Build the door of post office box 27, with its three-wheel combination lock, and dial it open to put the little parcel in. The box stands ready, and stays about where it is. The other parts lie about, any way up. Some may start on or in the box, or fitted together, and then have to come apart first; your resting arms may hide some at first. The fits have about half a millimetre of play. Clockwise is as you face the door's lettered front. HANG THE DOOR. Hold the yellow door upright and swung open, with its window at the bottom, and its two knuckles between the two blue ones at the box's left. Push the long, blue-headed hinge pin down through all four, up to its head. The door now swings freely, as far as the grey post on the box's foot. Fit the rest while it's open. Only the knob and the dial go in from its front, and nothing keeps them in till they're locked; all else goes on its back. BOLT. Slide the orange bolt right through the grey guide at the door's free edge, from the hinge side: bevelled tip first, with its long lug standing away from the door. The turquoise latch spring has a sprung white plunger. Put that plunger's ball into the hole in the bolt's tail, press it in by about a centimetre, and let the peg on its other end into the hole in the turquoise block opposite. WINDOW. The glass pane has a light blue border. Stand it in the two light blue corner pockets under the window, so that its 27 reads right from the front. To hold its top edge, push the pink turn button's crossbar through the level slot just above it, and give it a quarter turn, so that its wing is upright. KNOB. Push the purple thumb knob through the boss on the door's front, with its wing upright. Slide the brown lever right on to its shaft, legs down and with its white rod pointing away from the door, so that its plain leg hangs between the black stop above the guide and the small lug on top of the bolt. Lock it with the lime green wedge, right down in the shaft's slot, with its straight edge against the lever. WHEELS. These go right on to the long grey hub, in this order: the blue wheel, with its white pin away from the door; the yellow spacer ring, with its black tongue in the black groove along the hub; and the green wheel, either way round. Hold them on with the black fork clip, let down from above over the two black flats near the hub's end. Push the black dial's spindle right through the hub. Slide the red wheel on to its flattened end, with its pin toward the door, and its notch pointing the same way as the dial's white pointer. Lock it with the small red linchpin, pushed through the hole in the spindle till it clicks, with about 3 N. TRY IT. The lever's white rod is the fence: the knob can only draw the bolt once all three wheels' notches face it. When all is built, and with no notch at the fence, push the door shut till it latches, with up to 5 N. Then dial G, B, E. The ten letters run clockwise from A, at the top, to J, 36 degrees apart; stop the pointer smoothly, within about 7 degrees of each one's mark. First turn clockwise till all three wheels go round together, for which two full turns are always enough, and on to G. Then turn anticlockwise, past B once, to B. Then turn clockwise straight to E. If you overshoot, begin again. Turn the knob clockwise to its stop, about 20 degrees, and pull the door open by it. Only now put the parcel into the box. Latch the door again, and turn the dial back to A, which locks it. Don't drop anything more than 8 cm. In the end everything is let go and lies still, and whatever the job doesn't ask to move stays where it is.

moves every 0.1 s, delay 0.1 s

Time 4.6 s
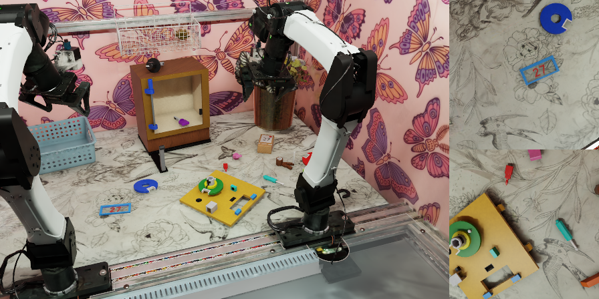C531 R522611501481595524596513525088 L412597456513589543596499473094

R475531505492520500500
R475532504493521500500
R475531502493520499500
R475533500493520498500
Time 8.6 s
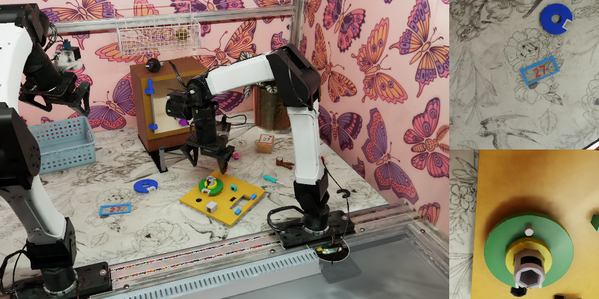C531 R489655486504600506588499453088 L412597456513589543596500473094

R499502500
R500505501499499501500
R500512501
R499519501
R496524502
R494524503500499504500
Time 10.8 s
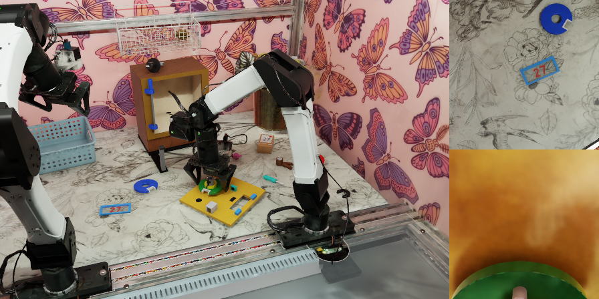C531 R491670485506600504589497454088 L412597456513589543596500473094

R496500502500500503460
R497500501499500502460
R498500500500500501460
R499499500500500501460
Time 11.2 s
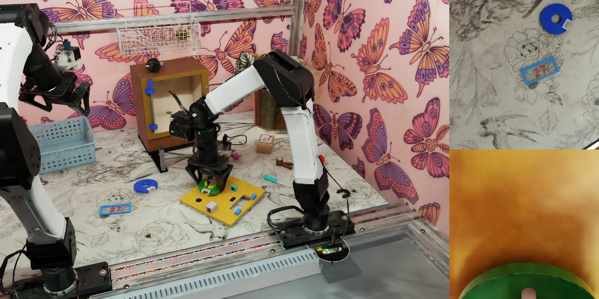C531 R490670486504600504589498454072 L412597456513589543596500473094

R499499500500500501460
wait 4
R500498500
R501496501500501500490
R500493500
R500490499
R500489499501500500490
R500486499
R500483499
R499482499
R499480499
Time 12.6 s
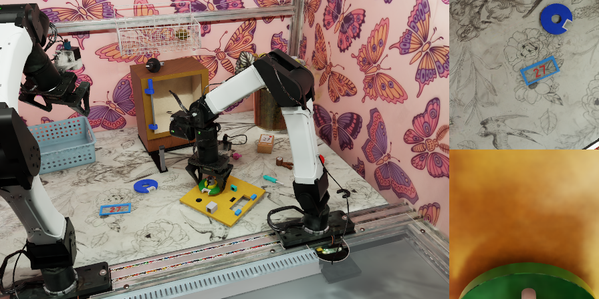C531 R490670486504600503589498454072 L412597456513589543596500473094

R499479499
R499479500
R499479500
R500479500
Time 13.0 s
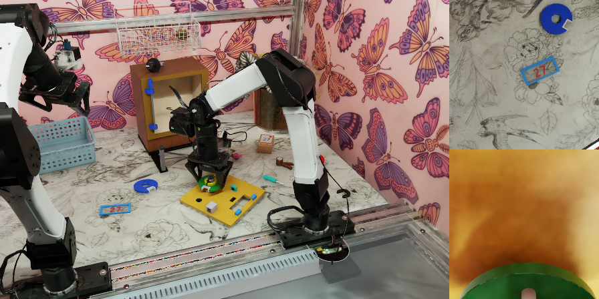C531 R490667486504600503589498454072 L412597456513589543596500473094

R500480499
R500479499
R500478500
R500479500
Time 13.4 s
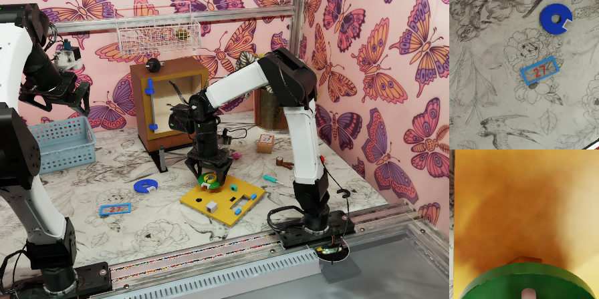C531 R490665486504600503589498454072 L412597456513589543596500473094

R500480500
R500480499
R500482500
R500484500
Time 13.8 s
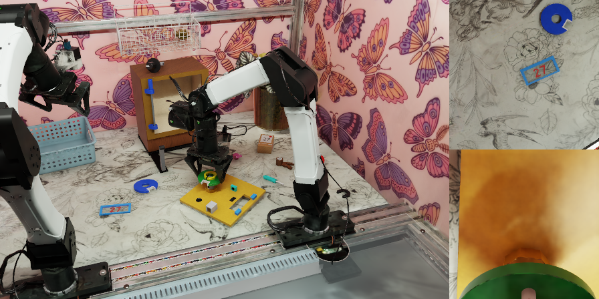C531 R490663486504600503589498454072 L412597456513589543596500473094

R500486500
R500487500
R500487500
R499489500
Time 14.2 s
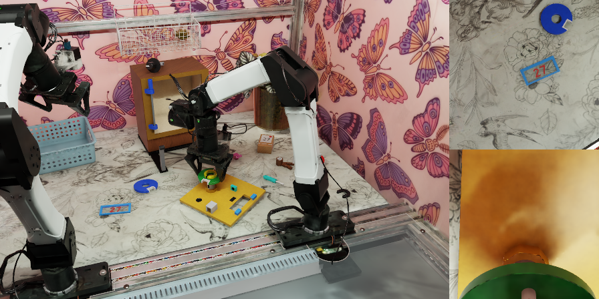C531 R490661485504600503589498454072 L412597456513589543596500473094

R500493500
R501498500
R502501501
hold
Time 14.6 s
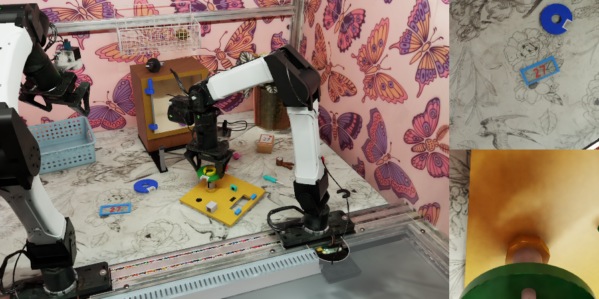C531 R489659485503600504589499454072 L412597456513589543596500473094

hold
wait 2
R502498500499502500490
R504496500499505500490
R509489499498510499490
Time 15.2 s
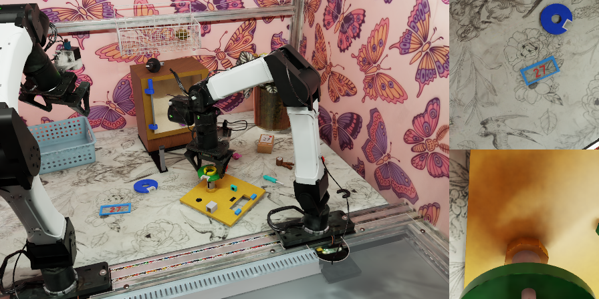C531 R490659485504600505588499453072 L412597456513589543596500473094

R513482498498514500490
R517479501498519500490
R520480504498523500490
R520491512498523499490
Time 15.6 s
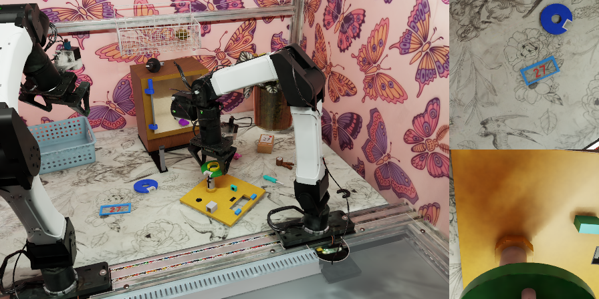C531 R493654486505600504582499442072 L412597456513589543596500473094

R519500518498522499490
R517510526498520499490
R515517530499518500490
R515524532499516500490
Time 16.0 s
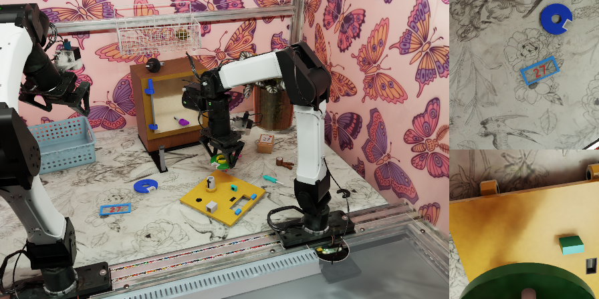C531 R500653494506600503565498424072 L412597456513589543596500473094

R514528532499515500490
R515530530499514499490
R516530529499513499490
R517529527500513499490
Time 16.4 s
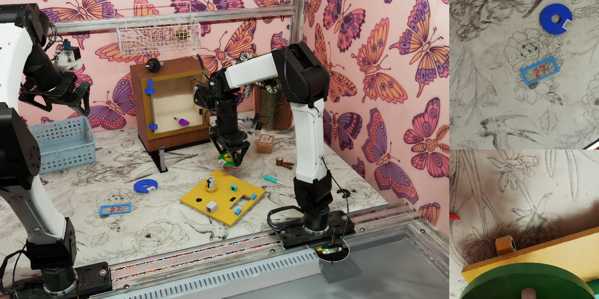C531 R505658502506600502554499416072 L412597456513589543596500473094

R519529526500513499490
R521529525500512499490
R521529524500512499490
R516523517499508499490
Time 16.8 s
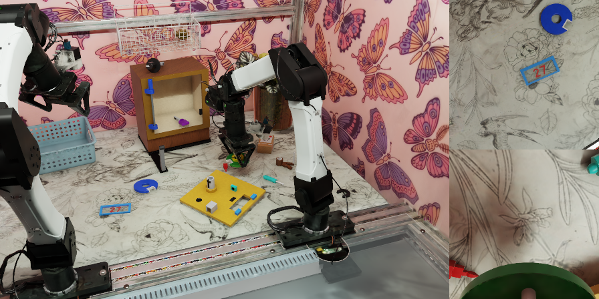C531 R511664511506600502542500409072 L412597456513589543596500473094

R514523514499507499490
R512522511499506499490
R514523510499506499490
R513524508499505499490
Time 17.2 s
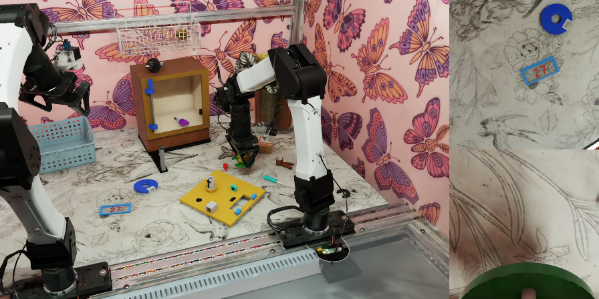C531 R515667516506600503534501406072 L412597456513589543596500473094

R510523505498504499490
R508522504498503499490
R507521503498503499490
R506521501498502499490
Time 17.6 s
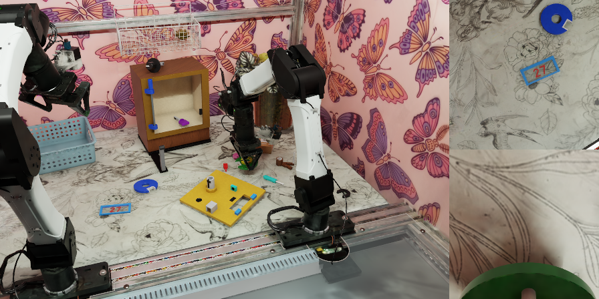C531 R518671518507600503530501405072 L412597456513589543596500473094

R505521500
R504520499
R504518499
R504516499
